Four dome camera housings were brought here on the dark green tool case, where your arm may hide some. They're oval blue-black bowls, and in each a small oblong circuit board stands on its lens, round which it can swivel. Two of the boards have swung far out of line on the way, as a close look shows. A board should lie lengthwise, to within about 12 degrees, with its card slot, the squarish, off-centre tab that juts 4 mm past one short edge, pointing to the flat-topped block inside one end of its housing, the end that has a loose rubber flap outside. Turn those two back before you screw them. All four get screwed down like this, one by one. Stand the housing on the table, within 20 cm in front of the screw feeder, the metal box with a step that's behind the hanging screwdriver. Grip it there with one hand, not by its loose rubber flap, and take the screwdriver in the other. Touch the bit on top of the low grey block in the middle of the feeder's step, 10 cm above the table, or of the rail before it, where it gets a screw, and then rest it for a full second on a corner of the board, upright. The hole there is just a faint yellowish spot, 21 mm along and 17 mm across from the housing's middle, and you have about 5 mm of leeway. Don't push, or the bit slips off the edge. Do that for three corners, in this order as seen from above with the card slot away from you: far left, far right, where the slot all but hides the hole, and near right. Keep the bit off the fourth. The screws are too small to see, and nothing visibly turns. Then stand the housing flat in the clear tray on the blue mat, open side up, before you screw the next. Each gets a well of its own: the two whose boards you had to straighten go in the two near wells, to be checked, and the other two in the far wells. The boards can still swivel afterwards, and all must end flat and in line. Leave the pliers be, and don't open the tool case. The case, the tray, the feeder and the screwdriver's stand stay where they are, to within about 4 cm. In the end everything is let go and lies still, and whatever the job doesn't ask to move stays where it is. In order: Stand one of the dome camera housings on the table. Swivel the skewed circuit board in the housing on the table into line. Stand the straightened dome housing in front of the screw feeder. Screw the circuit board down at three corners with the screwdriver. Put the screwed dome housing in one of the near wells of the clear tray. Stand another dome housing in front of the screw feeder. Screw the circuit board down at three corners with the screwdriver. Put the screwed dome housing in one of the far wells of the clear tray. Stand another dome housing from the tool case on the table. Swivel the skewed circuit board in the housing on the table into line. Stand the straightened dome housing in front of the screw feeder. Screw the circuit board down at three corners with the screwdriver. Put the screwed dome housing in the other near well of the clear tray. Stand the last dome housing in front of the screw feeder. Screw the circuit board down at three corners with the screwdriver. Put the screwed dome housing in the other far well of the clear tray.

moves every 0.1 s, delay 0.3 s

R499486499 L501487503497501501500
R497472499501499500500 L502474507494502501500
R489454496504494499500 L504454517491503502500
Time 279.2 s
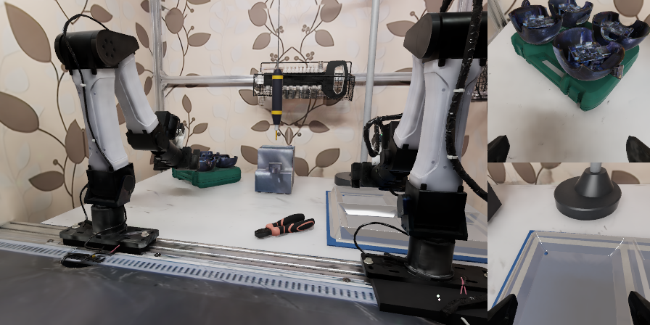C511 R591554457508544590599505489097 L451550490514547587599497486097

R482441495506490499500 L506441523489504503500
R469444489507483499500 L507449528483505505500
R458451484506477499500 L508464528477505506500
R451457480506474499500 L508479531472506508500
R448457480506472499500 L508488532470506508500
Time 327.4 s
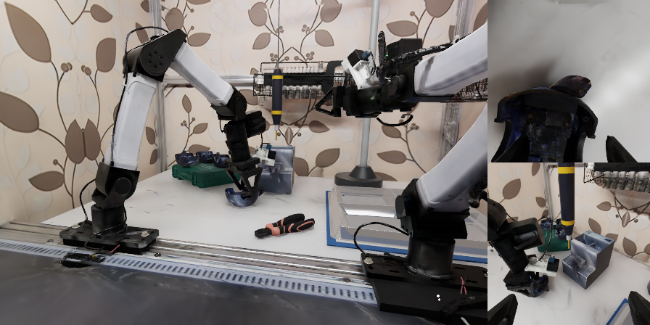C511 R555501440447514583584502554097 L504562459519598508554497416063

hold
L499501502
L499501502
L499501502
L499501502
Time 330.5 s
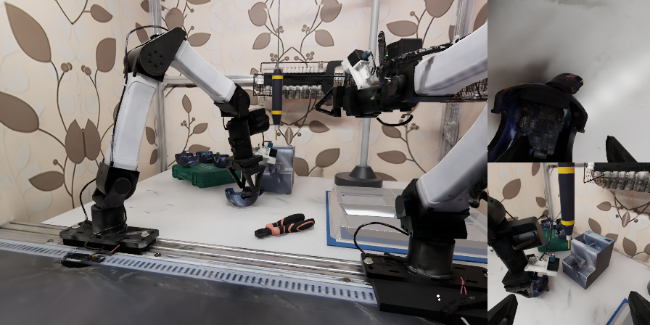C511 R555501440447514583584502554097 L503560458517598507555497417063

L489490504503513495500
L495490502503511495500
L497489501503510495534
L498488501503509495534
L497489502503508495518
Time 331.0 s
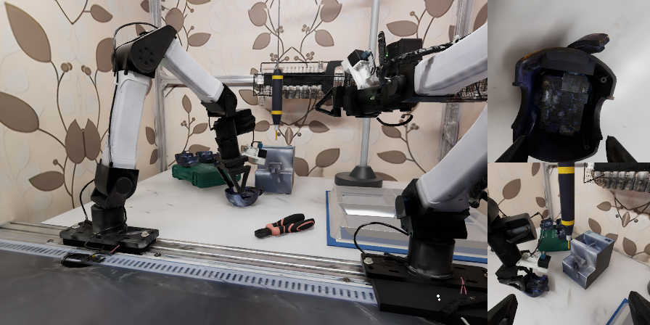C511 R555501440447514583584502554097 L494561460517598507545499411063

L495489502502508495500
L495490502502508495500
L497489502502507495500
L501489501502505495500
L504488500502504495500
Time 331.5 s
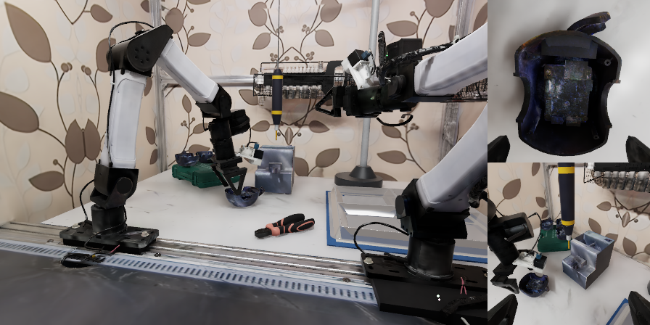C511 R555501440447514583584502554097 L491561460518598507537500407096

L504488500501503495500
L504489500501502495500
L504489500501502495500
L503490500501501496500
L502494500
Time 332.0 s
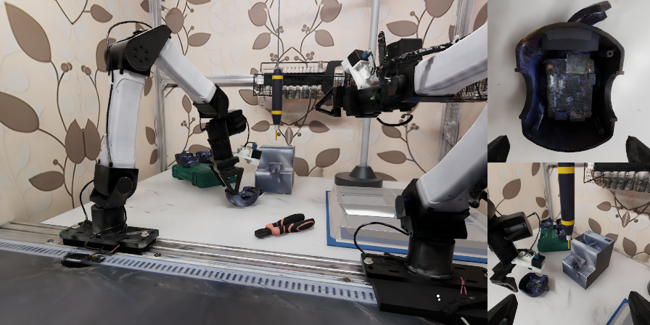C511 R555501440447514583584502554097 L490561460519598506534500406096

hold
hold
hold
hold
L500504501
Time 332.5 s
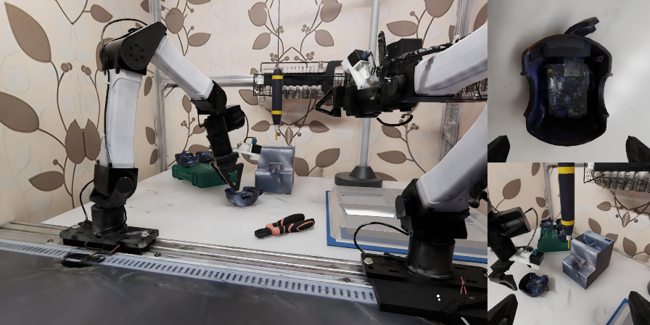C511 R555501440447514583584502554097 L491558460523597507532499405096

L501506501
L501509502500501501500
L501511502
L502515501
L502519501
L502523500
L503525500
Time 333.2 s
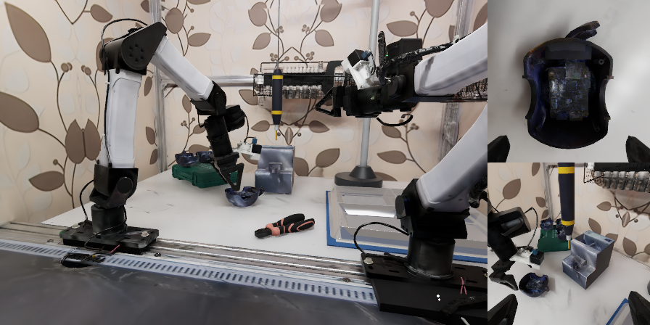C511 R555501440447514583584502554097 L491558461524597508532500405096

L504522501
L504520501
L503515501
L502512500
L501510499
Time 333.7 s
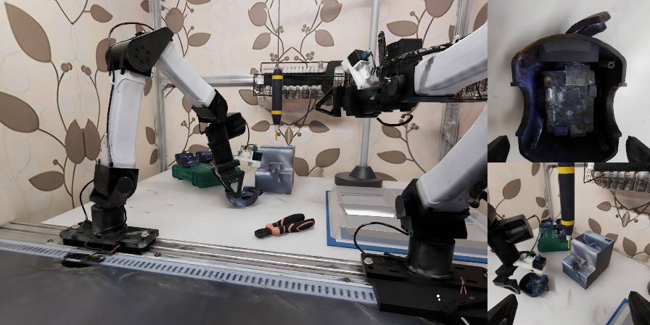C511 R555501440447514583584502554097 L492564461524597507532499405096

L501509498
L500510498
L500510498
L499508498499500502466
L499505499499500501466
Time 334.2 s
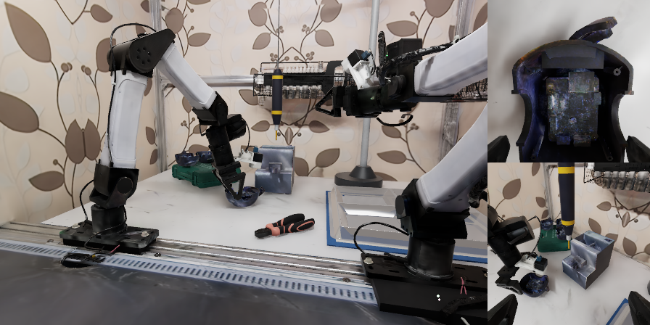C511 R555501440447514583584502554097 L492565462524597508532500405096

L500501499500500500482
L500501499500500501487
L500501499500500501487
L500501499500500501487
hold
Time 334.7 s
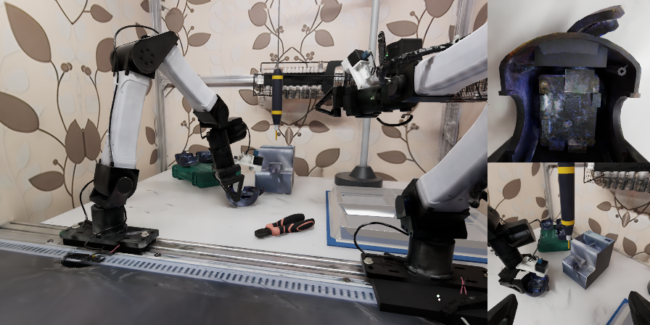C511 R555501440447514583584502554097 L492567462523597507532499405076

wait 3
L499496500
L499490499
L499483499
L499476500
L500471502
L502468504
L502472504502500497490
L502476503503500497490
L502479504503500496490
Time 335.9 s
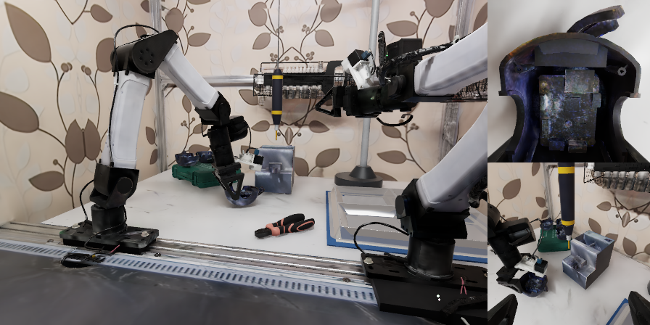C511 R555501440447514583584502554097 L492565461520598505531498405076

L503479505503500496490
L504480505504500496490
L504480505504500496490
L505482506504500496490
L504487505502500497490
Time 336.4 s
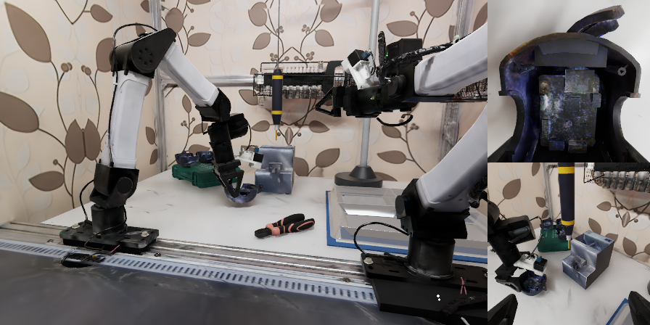C511 R555501440447514583584502554097 L491563460519598504531497405076

L501495502
L499501499
L499502498
L500502498
L500502499
